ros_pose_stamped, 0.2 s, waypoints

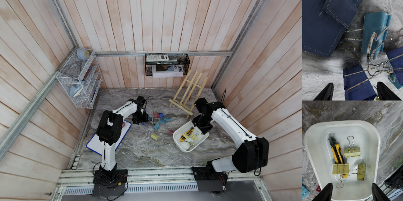R 233 -261 140, 0 -4 -100, -86 -50 2, 63. L 349 117 36, -2 -21 -98, -2 -98 21, 64. Camera -121 65 884, 63 -2 -78, -3 -100 0
right_pose: {position: {x: 0.2330, y: -0.2612, z: 0.1399}, orientation: {x: 0.867, y: -0.497, z: 0.011, w: 0.015}}
right_gripper: {position: 0.0626}
left_pose: {position: {x: 0.3485, y: 0.1171, z: 0.0357}, orientation: {x: 0.995, y: -0.011, z: -0.007, w: 0.103}}
left_gripper: {position: 0.0636}

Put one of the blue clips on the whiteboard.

right_pose: {position: {x: 0.2335, y: -0.2607, z: 0.1402}, orientation: {x: 0.866, y: -0.500, z: 0.005, w: 0.020}}
right_gripper: {position: 0.0644}
left_pose: {position: {x: 0.3497, y: 0.1169, z: 0.0376}, orientation: {x: 0.994, y: -0.012, z: 0.000, w: 0.106}}
left_gripper: {position: 0.0211}
